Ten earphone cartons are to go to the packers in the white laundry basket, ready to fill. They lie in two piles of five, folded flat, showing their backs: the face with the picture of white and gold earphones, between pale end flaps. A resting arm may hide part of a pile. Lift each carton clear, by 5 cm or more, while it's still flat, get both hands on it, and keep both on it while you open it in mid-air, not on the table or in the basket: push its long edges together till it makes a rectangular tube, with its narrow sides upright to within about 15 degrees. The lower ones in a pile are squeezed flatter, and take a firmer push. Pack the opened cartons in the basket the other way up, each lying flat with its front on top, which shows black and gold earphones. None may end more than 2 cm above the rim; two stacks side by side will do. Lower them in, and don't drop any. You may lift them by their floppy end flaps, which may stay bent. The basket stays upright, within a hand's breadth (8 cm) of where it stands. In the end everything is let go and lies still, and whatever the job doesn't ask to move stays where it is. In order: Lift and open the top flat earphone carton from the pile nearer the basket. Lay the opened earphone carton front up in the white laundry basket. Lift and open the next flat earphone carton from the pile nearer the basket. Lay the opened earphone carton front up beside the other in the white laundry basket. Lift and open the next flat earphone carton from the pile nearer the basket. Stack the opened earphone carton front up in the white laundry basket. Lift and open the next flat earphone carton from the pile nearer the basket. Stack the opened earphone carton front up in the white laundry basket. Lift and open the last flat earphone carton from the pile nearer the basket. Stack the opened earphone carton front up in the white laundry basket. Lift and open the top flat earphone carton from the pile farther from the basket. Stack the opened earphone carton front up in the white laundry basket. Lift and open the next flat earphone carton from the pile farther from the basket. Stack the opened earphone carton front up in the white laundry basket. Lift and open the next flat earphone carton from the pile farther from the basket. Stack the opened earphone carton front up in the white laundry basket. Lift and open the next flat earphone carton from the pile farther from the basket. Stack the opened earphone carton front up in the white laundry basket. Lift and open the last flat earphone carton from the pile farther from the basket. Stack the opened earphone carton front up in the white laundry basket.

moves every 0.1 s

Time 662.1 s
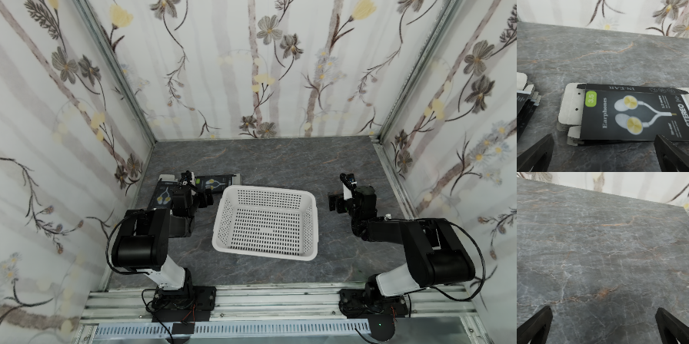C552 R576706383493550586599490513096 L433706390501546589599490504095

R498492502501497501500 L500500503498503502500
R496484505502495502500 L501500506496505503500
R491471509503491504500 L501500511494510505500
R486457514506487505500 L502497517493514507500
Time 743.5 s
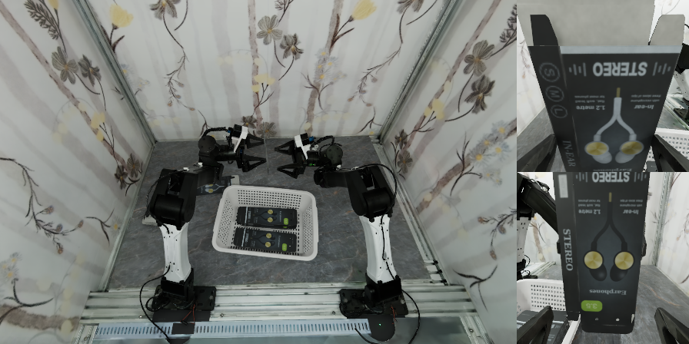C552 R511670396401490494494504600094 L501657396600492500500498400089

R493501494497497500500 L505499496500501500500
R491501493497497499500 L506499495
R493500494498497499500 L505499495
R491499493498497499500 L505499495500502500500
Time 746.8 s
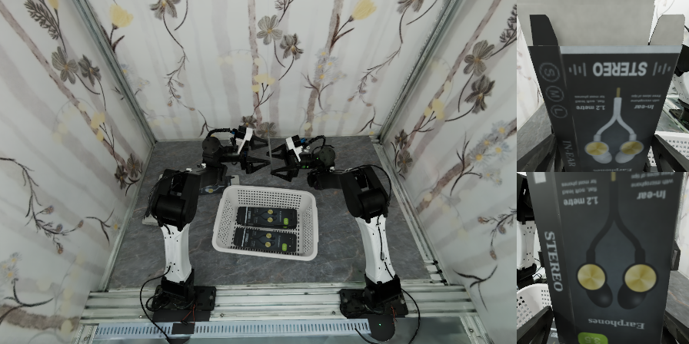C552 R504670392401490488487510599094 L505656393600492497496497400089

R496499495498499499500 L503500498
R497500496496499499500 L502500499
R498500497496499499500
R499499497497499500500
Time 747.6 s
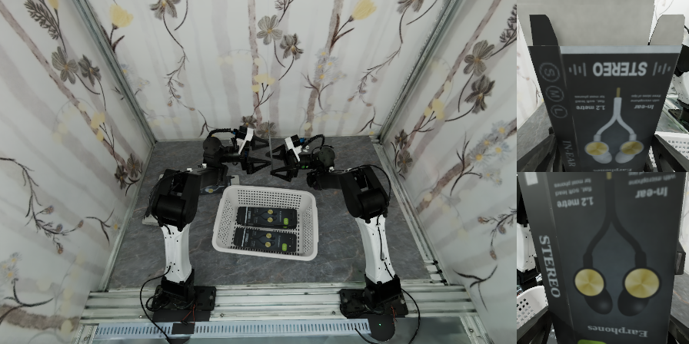C552 R504670391401489487486513598094 L505656392600492496496497400089

hold
hold
hold
hold
hold
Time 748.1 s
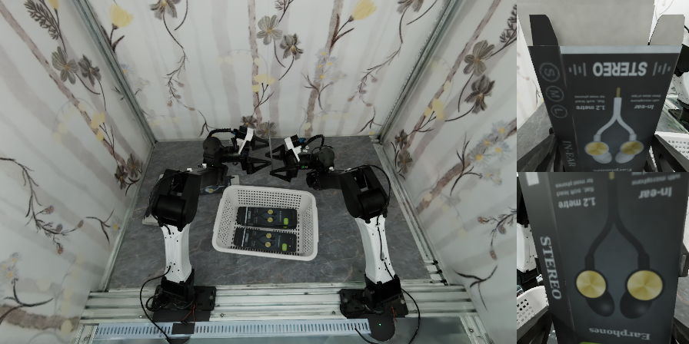C552 R503670391401489487485513598094 L505656392600492496496497400089

R500501500500500499468
R500501500499500499468 L501500500
R499501499499500499473 L501500499500501500482
R497501498499499499473 L502500499500501500482
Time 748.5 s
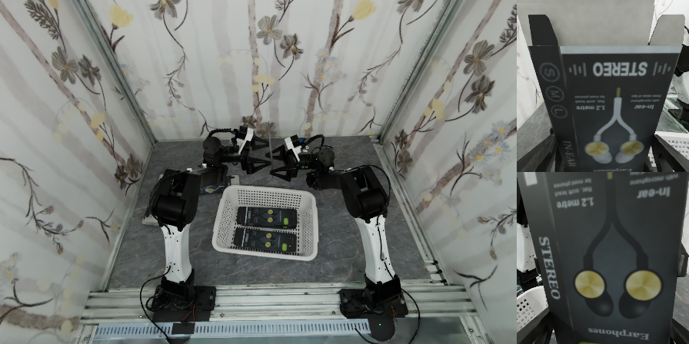C552 R503670391401489487485513598090 L505657392600492496496498400089

R498501498502500500473 L502500499500501500483
R498500498506500500490 L502500499500501500483
R498501498505500500490 L502499499500501500483
R498500498505500500490 L502499499
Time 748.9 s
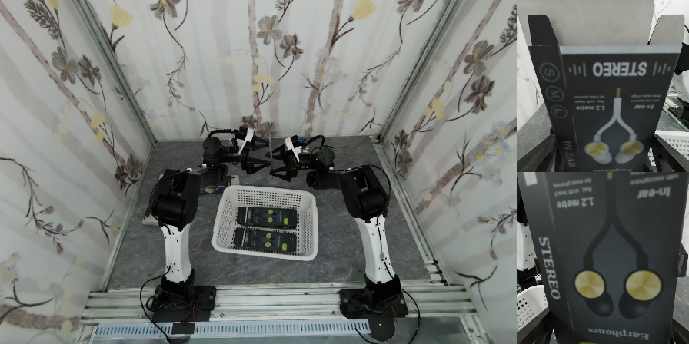C552 R503670391401489487486512598090 L505657392600492495495499400088

R498500498504500500490 L502499500
R498500498503500500490 L502499500
R498500498503500500490 L502499500
R498500498503500500490
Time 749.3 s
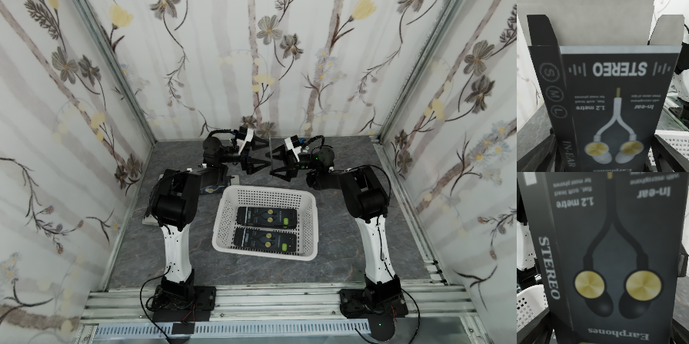C552 R503670391401490487486511598090 L505657392600492495495500400088

R498500498503500500490
R498501498
R498501498
R498501499
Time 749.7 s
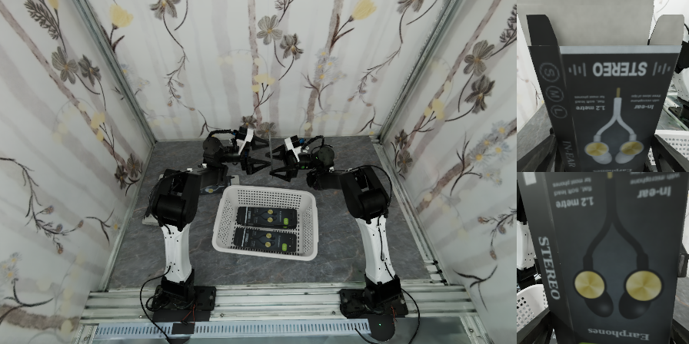C552 R503670391401490487486511598090 L505657392600492495495500400088

R498501499
R499500498
R499500498
R499500498
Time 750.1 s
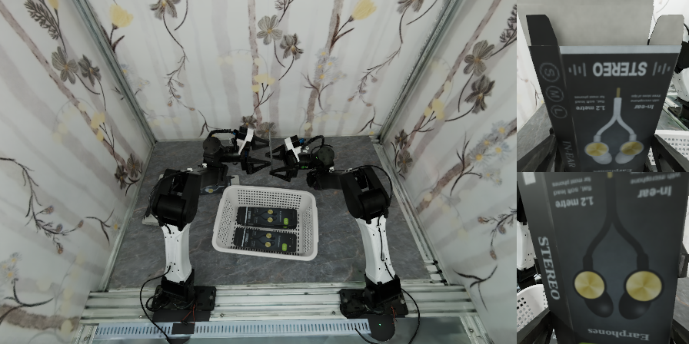C552 R503670391401490487486511598090 L505656392600492494494500400088

R499501498
R499501498
R499501498
R499501498
R499501498
R499501498
R499501498
R499501499
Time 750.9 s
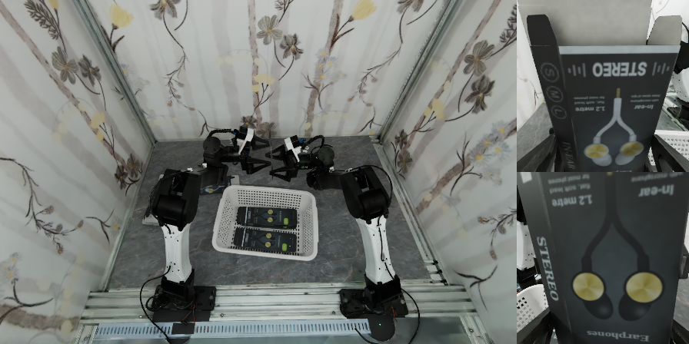C552 R503670390401490486485510598081 L506656392600492494494497400082

hold
R499499501501500501489 L498501500504499500500
R499500501498500501491 L494501501508498500500
R499500501497500500491 L494500500510498499500
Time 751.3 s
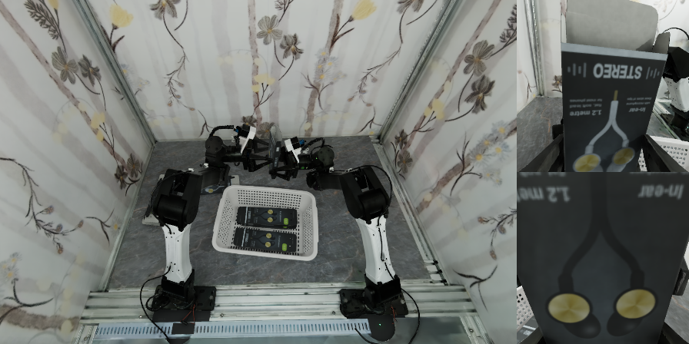C552 R503670390401490486486506599071 L507656392600492494493488401071

R499500501497500500491 L495500500511498499500
L495500500511498499500
L495500500510499499500
L495500500508499500500
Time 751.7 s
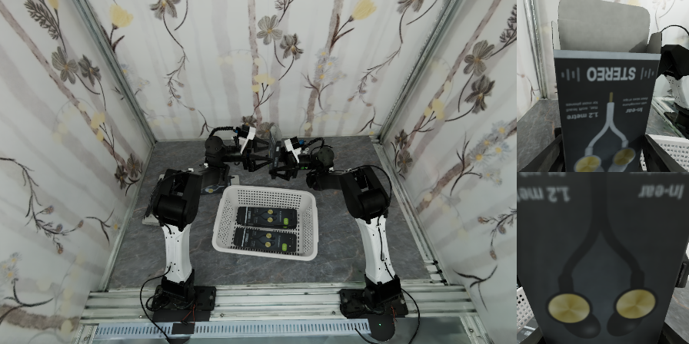C552 R503670390401490486486508599071 L507656392600492495494494400071

L496501499505499500500
L497502499
R501498501 L498502499
R502497502 L499502500
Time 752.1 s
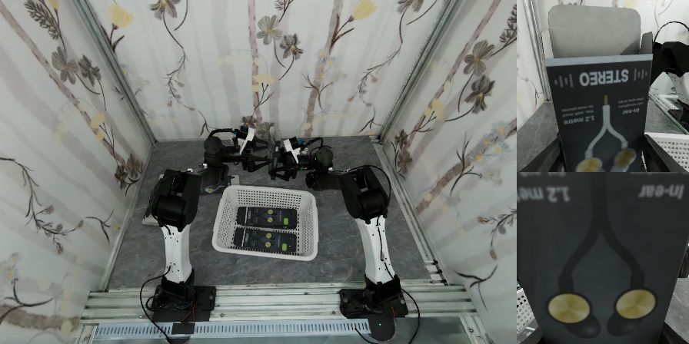C552 R502670390401490486485509598071 L506656392600492496495498400071

R502497502 L499502500
R502497502 L499502500499501501523
R502497502 L499502499499501501523
R500494498 L491503499499501501513
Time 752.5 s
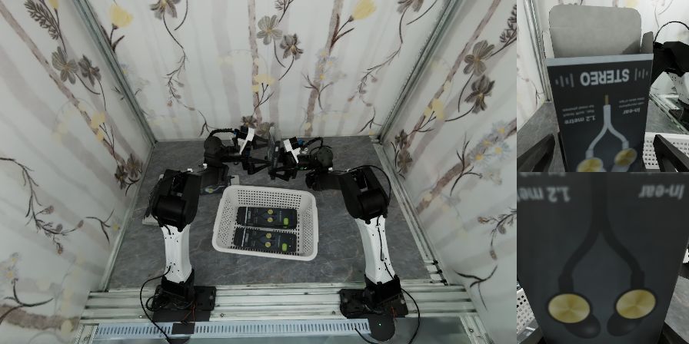C552 R502670390401490486485509598071 L506656392600492496496498400093

R498491495500502500490 L483504500
R496487489499503499490 L478504502498496502500
R494482482498504498490 L478504503497493503500
R494475476500505497490 L477508506496489505500
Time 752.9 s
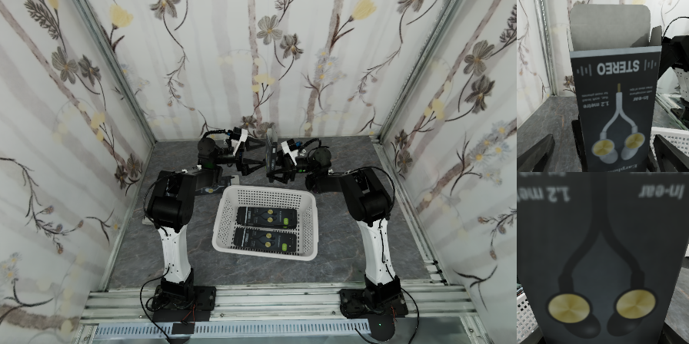C552 R500670386401492487486514598071 L500658393600494501501496400093

R494474473502507496490 L476508512497485506500
R495482471502508494490 L472515520495482509500
R497493470501509492490 L469523526493481511500
R499503470501509490490 L469531528492482513500
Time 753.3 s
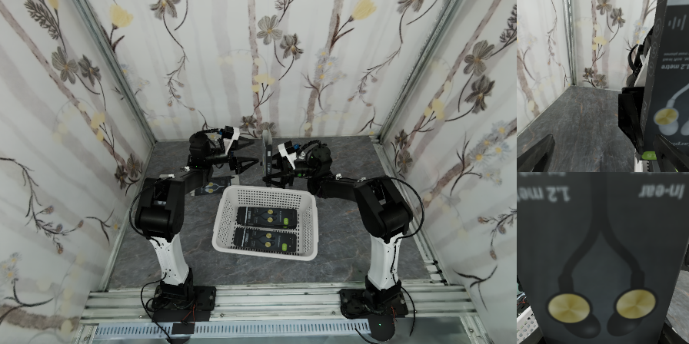C552 R498663376400497492492514599071 L491659398598501519519494402093

R501509470501509488490 L468536528491483514500
R503509480501507490490 L478528519493489511500
R504511479502507489490 L479523519495491512500
R506515477502506487490 L477519520497492513500
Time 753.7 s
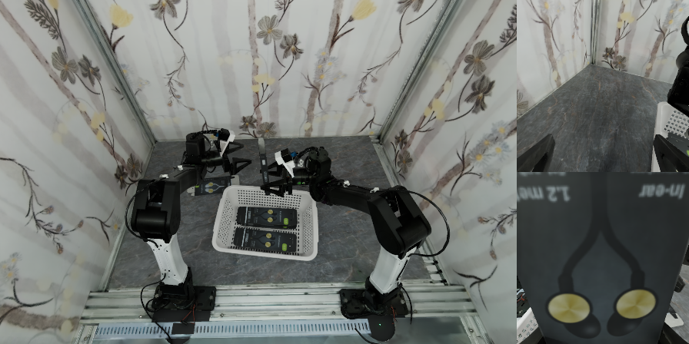C552 R497665369400507499500515599071 L483669404593516533535489407093

R506513479502505489490 L482512517499494510500
R507512476503503488490 L477520517497494512500
R508515475503504486490 L476528517494494515500
R508515478502503488490 L481523515495496512500
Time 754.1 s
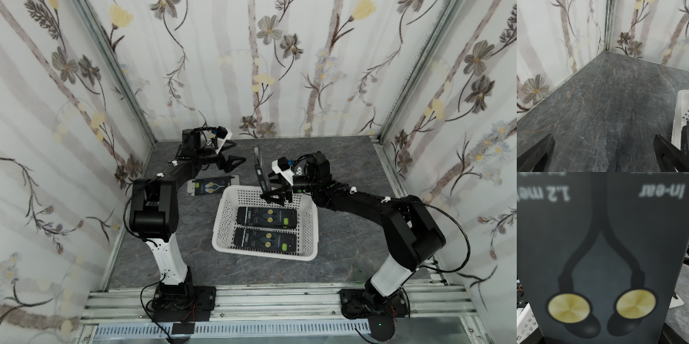C552 R497669362402519503506514599071 L476672410587528540544494410093

R509516475503502485490 L478531515493496515500
R511518475503502483490 L476539514491497517500
R511516479502501486490 L481534511492498514500
R512517477502501484490 L478536509492499517500
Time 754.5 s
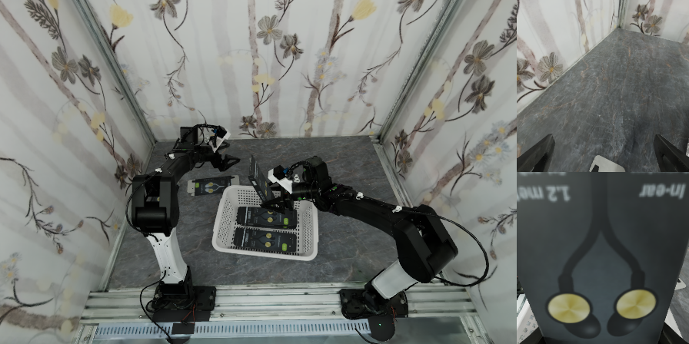C552 R498673357406533506510512599071 L470680414579543543549497413093

R513521476502501481490 L476539507491500519500
R514522474501500478490 L474541507490501523500
R514520474502499477490 L472544504489502524500
R515516479502499477490 L474545497488503525500
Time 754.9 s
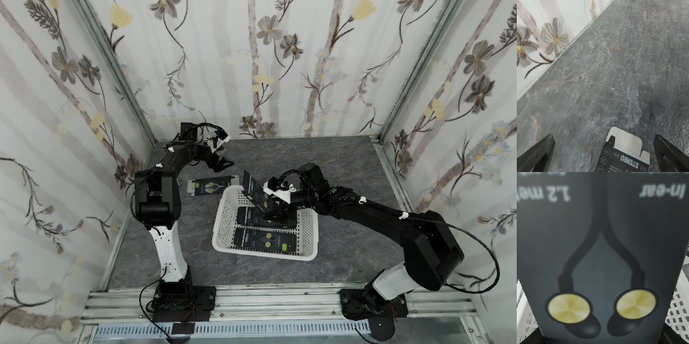C552 R500681350415553506513511599071 L462688417567562540549503413093

R515513481502499477490 L476544494487505525500
R516511483502499477490 L477542491487506525500
R517510483502498477490 L479540489487507525500
R517510484501498477490 L481539485487508524500
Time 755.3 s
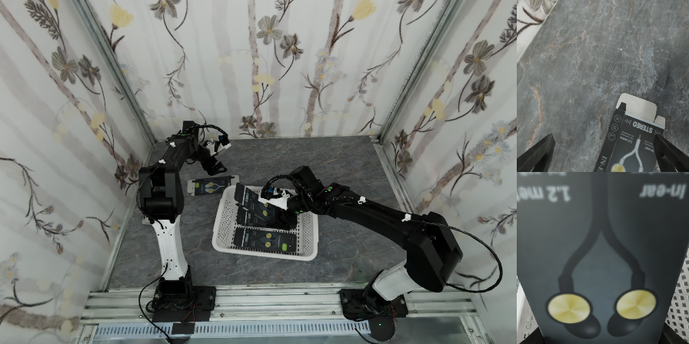C552 R502685345429570506515507599071 L454698417549581532545508411093

R517512485500498476490 L484538483487509524500
R517514487499498475490 L488535482487510522500
R517517488498498475490 L490532482488510521500
R518517488497498475490 L491529483489509519500
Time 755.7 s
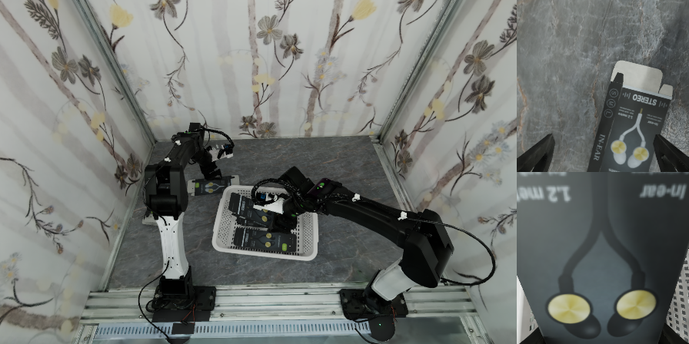C552 R504688342447585505515503599071 L450706412530593521535510407093

R519515488497498476490 L492527483489508518500
R518512489497498478490 L493524485490508516500
R518510489497498480490 L494523486490508514500
R515507491498498486490 L497518490492505509500
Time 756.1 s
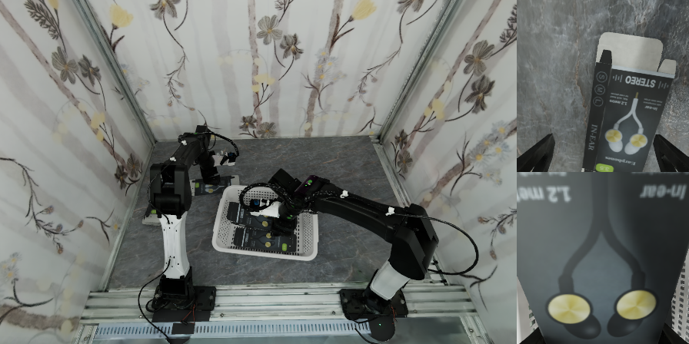C552 R507691340465594504514502599071 L447710409515598514526509404093

R514506492498498488490 L498517491492505508500
R512505493498498489490 L499516491492505507500
R509503494498498491490 L501514492493504506500
R508503493498498491490 L502515491492504505500
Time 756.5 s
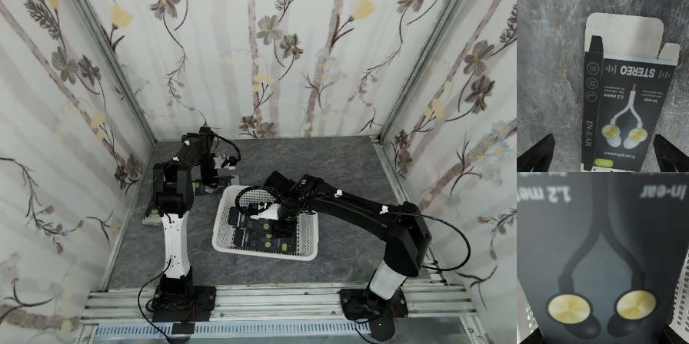C552 R509693339475597503513500599071 L446712407507599510521508403093

R509503492498498491490 L502516491492505506500
R508502493498499492490 L502515492492504504500
R508503493498499492490 L503516492492504504500
R509504493498499492490 L503516492491505505500
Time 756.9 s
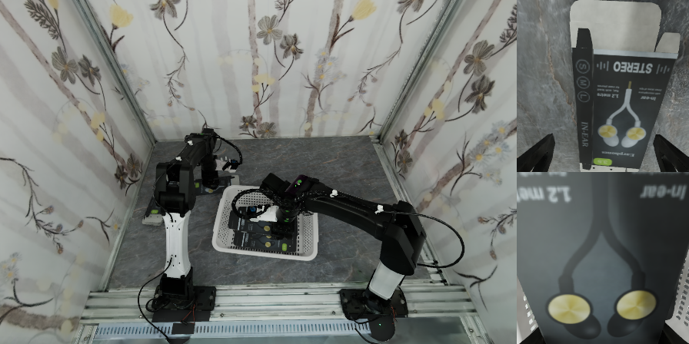C552 R510694338482598503512499599071 L445714406501600507516506402093

R508503493498499494490 L503514493493504503500
R507502494497500496490 L504512493493503501500
R506500495497500498490 L504511493494501500500
R505500496497500498490 L504510493494500499500
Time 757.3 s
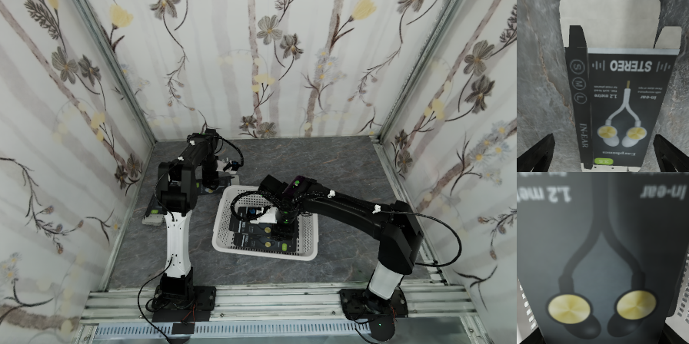C552 R511694338485599503511498599071 L445715406498600505513506401093

R504500496 L504510494494500499500
R504499496 L505510494494500498500
R503500497 L505509495495500498500
R502500498 L505506495497500498500
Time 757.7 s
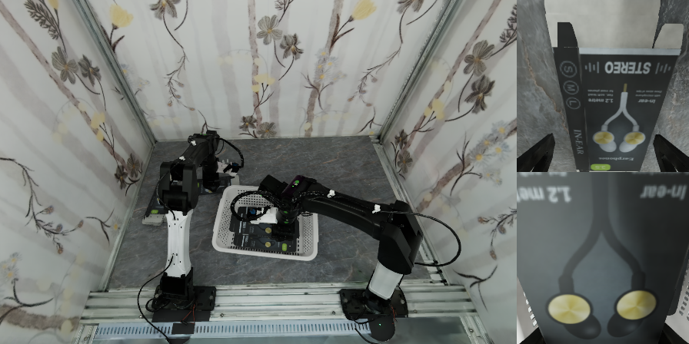C552 R511694337487599502511499599071 L445717405498600501513502401093

L505501497
L504499499
hold
hold
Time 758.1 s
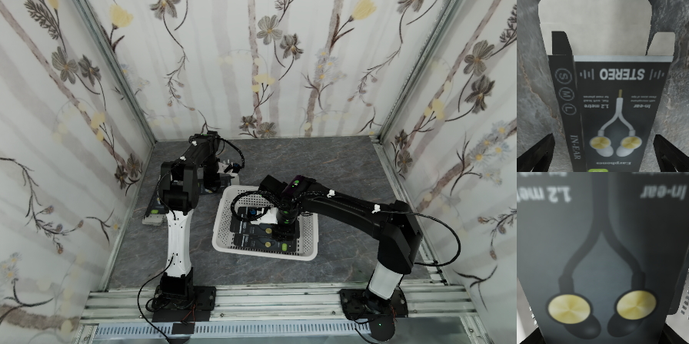C552 R511694337487599502511500599071 L446717405499600500513500401093

hold
hold
hold
hold
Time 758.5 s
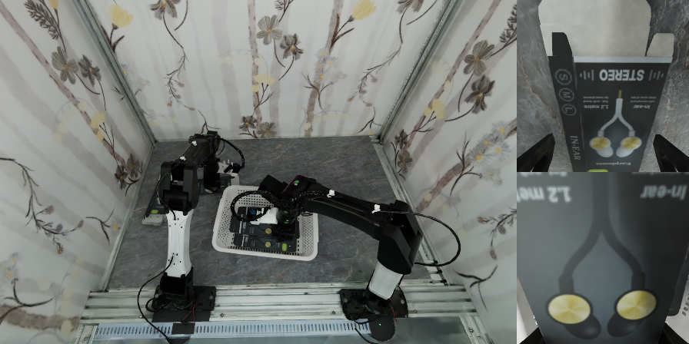C552 R511694337486599501511501599071 L446717405499600500513500401093

R500514500500500497490 L498500498
R500526500500500494490 L498501497500501500500
R502526500500500494490 L498501497
R503529500500501493490 L498499499
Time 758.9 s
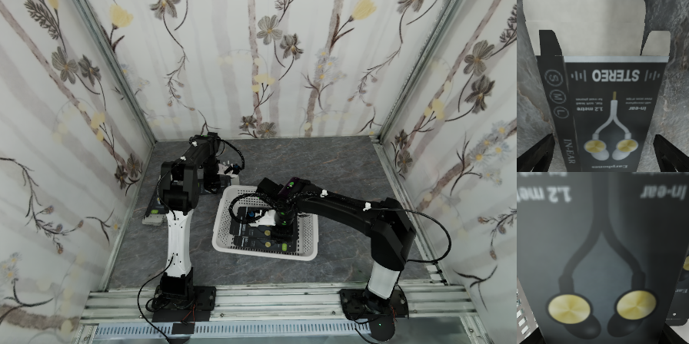C552 R511700337490599499511502599071 L446719403499600499513499401093

R504526499501501493490 L499498501
R503526500502500493490 L499498502
R504525499502500493490 L499497502
R505519499502501494490 L499497503
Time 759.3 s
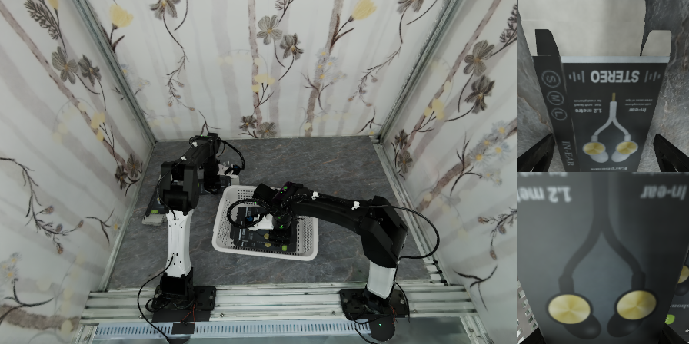C552 R511706337495600498511502599071 L446719403499600498513499401093

R505516500502501496490 L498497502
R505515500502501497490 L499498502
R506516499501501497490 L499498502
R506515499501501497490 L499498502
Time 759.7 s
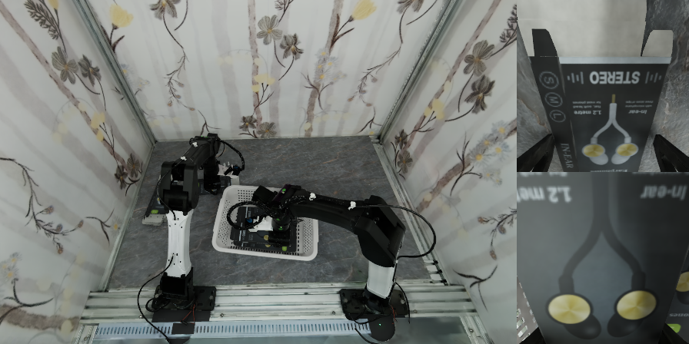C552 R511708337495600499511502599071 L446720403499600498513499401093

R505515499501501497490 L499500502
R505515499502501497490 L499503502
R505513499502501497490 L499502502
R506511499501500497490 L499502502
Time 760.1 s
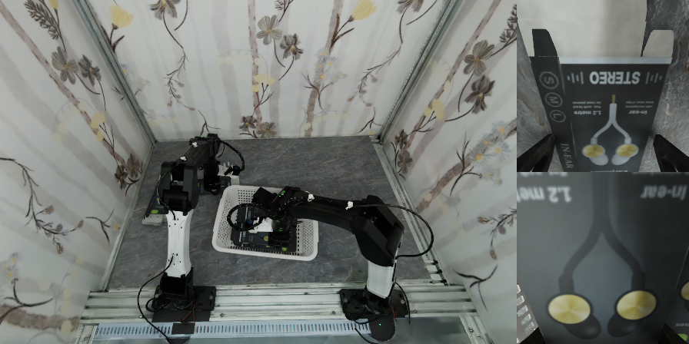C552 R511711337495600499511502599071 L446720403499600499513499401093

R505508499501500497490 L499502502
R505507498501500497490 L499502502
R506507498501500497490 L499502502
R506506498501500497490 L499502502
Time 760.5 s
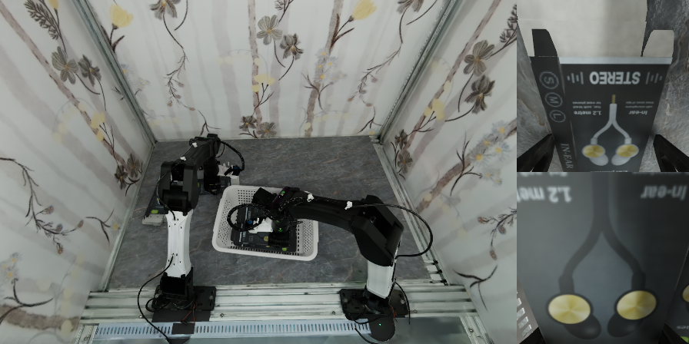C552 R511712337496600499511501599071 L446720403499600500512500401093

R505505498 L499502502
R503503499 L499501502
R502502500 L500502501
L500501501
